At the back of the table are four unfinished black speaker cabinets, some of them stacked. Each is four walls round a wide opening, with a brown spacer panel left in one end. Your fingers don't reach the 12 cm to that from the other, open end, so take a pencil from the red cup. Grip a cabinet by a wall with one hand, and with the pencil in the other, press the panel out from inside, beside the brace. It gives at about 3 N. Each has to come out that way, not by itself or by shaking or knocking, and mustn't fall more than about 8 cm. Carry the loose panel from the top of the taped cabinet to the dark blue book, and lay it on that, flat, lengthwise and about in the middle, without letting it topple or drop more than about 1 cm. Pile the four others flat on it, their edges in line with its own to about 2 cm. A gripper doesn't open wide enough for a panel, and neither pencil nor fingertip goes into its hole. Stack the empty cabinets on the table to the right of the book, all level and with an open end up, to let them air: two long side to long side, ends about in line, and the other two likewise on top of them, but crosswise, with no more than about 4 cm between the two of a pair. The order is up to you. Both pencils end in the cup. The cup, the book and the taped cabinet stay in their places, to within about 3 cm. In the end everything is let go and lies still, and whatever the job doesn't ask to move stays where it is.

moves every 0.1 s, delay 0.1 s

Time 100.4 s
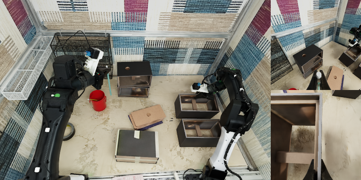C550 R596688390445582513499484599009 L477613371563522575576502435004

R499529485484499505492 L500503501
R499531484483499504492
R498531483483499504492
R499529483483499504492
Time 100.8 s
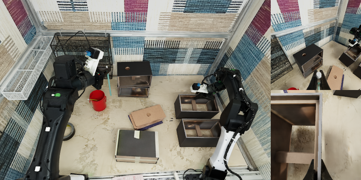C550 R596690390445582511499486599009 L477614371563523575576502436004

R499527483484499504492
R499526484485499504492
R499525484485499504492
R499525484485499504492
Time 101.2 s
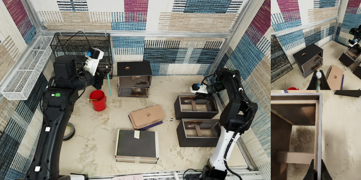C550 R596691390444582510499487599009 L477614371563523575576502436004

R499524484485499504492
R499522485486500504492
R498515485488500503492
R498506487491500502492
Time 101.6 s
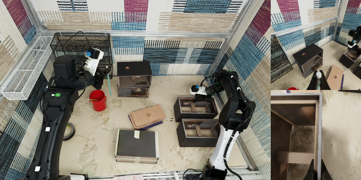C550 R597697389443582504499494600009 L477614371563523575576502435004

R497499489494500502492
R497497490495500501492
R498498492496500501492
R498498492496500501492
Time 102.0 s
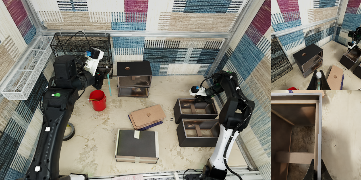C550 R597697388442582502498496600009 L477614371563523575576502435004

R498498492496500501492
R497500489495499501492
R496502486495498501492
R496505485495498501492
R496508485495498501492
R497506488496498501492
R498504492
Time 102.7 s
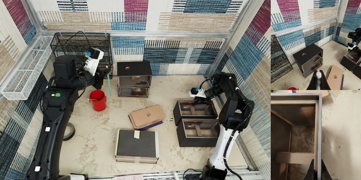C550 R596699386441581499497500600009 L477614371563523575576502435004

R499503494
R499503494
R499502494499499500540
R499502494499499500540
R502505496500498498531
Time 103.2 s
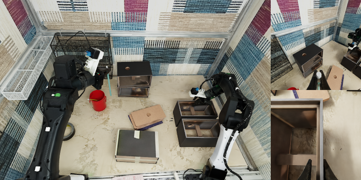C550 R593696383436577497499503600047 L477614371563523575576502435004

R509515503502497493506
R511521507503497492500
R512520509504497491500
R512519511505497491500
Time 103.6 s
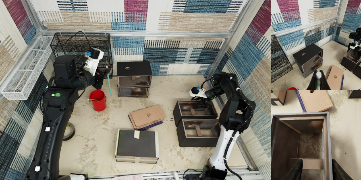C550 R593696381436576495499506600052 L477614371563523575576502435004

R511515512506498492500
R510508511507498494500
R509501509508498495500
R509485507511498495500
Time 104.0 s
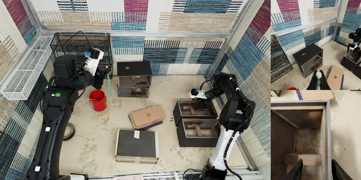C550 R595699383441581497496501600052 L477614371563523575576502435004

R511472506514498494500
R514455505520498492500
R516442505525497491500
R498447506522496489500
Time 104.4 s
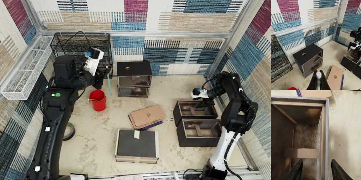C550 R599691383446584506495490599052 L477614371563523575576502435004

R480457507518495488500
R477474508512496491500
R469484508507498492500
R468490507504501492500
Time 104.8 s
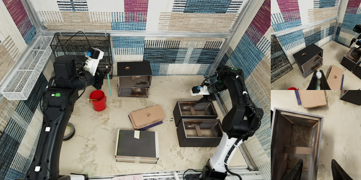C550 R592682383453587513485478596052 L477614371563523575576502435004

R463491506504501491500
R472489506504502493500
R472487506505503493500
R472487507505503492500
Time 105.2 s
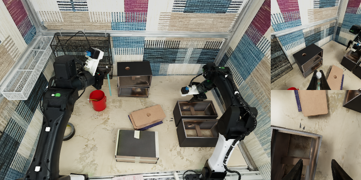C550 R581682383460591510481481596052 L477614371563523575576502435004

R465486508506503491500
R470484508506502494500
R471484510507503494500
R470486511506503493500
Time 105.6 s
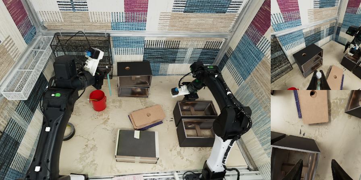C550 R569681383468594511477481595052 L477614371563523575576502435004

R465489511505503492500
R458500509503501489500
R462514507500501486500
R475530507498501482500
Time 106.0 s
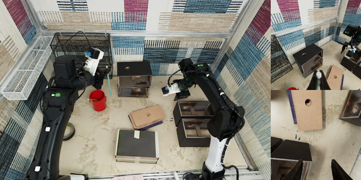C550 R555681384478597512470482594052 L477614371563523575576502435004

R486538508498501481500
R496529508500502485500
R503530509501502486500
R506533508501501486500
